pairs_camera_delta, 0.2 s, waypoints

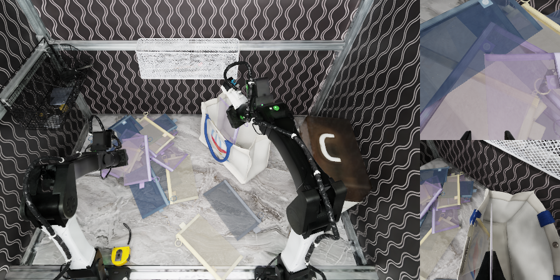R 70 -99 825, -43 -13 89, 80 -52 31, 2. L -380 80 1017, 2 6 100, 98 -17 -1, 39. Camera 885, 0 -63 -78

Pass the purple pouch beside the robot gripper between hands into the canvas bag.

R: position x=-8 y=+18 z=+39 rotation rx=-1.5 ry=+1.6 rz=-2.0 grip=-2 | L: position x=+2 y=+29 z=+14 rotation rx=-3.6 ry=-0.2 rz=-0.4 grip=-5
